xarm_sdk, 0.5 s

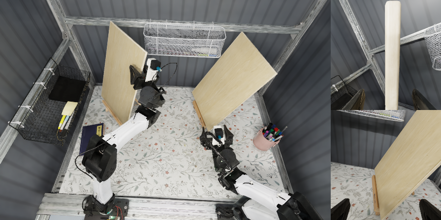R 323 -180 211, 100 5 -1, 6 -98 16, 91. L 490 175 419, 82 53 24, 58 -72 -38, 56. Camera -91 33 953, 57 2 -82, 5 -100 1
right.set_servo_cartesian([322.7, -180.4, 210.8, 94.7, -80.6, 88.5])
right.set_gripper_position(850)
left.set_servo_cartesian([490.5, 175.2, 419.5, -57.5, -63.3, -86.9])
left.set_gripper_position(525)

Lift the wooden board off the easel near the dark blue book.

right.set_servo_cartesian([322.7, -180.3, 210.8, 94.6, -80.6, 88.6])
left.set_servo_cartesian([507.0, 180.9, 421.9, -56.7, -62.5, -87.3])
left.set_gripper_position(486)
